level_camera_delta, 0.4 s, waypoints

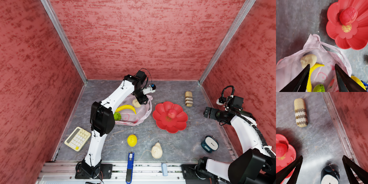R 494 655 339, 16 88 45, 94 0 -34, 96. L 46 649 459, 35 93 12, 40 -4 -92, 62. Camera 798, 1 77 63, 100 -1 0

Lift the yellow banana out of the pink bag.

R500500500 L385508520500537511499
